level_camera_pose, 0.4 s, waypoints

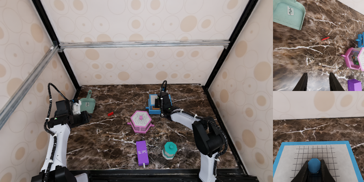R 170 780 631, 2 51 86, 100 0 -2, 20. L -297 708 435, 22 77 60, 92 -36 12, 36. Camera 907, -1 74 67, 100 1 0
R542695408502551586600500498020 L426677359522577560592464512036

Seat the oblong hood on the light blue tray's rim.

R542697408500550587600502499000 L426677359523577560592463512036
